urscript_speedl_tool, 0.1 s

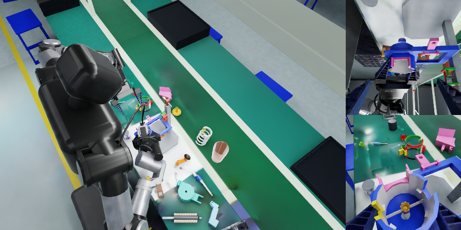R -149 1069 561, -23 51 83, 96 0 27, 76. L -216 996 666, 38 73 -57, 82 1 57, 103. Camera 1228, 0 84 53, 100 0 0

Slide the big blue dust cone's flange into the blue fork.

speedl(in_tool([0.003, 0.010, 0.004, 0.00, 0.00, 0.00]), a=5) # right
rq_move(103) # right
speedl(in_tool([0.000, 0.000, 0.000, 0.00, 0.00, 0.00]), a=5) # left
rq_move(0) # left
